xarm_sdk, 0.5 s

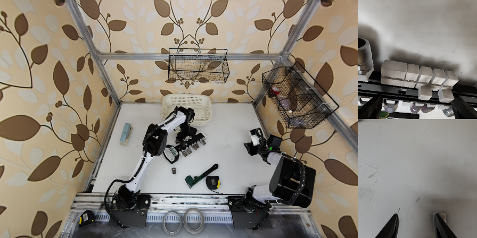R 325 -384 65, 73 15 -67, 27 -96 8, 44. L 362 -5 33, -23 -21 -95, 74 -67 -3, 89. Camera -137 43 890, 62 2 -78, 1 -100 -1
right.set_servo_cartesian([325.3, -384.0, 65.2, 173.6, -47.5, 20.3])
right.set_gripper_position(407)
left.set_servo_cartesian([361.7, -4.6, 33.0, -178.4, 18.0, 48.3])
left.set_gripper_position(820)

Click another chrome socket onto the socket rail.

right.set_servo_cartesian([310.4, -410.3, 49.5, 181.2, -44.2, 15.0])
right.set_gripper_position(413)
left.set_servo_cartesian([357.5, -7.7, 16.0, -177.4, 18.5, 47.7])
left.set_gripper_position(828)
